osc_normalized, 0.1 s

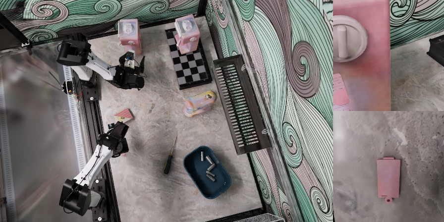R 133 -76 88, -1 0 -100, 99 16 -1, 45. L 261 393 109, 39 89 -21, 91 -40 -1, 84. Camera 343 -236 1417, 3 23 -97, 99 -13 0

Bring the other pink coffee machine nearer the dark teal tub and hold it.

[-0.001, -0.003, -0.075, 0.000, 0.000, 0.000, 0.00, 0.003, 0.074, -0.017, -0.001, -0.013, 0.077, -0.80]
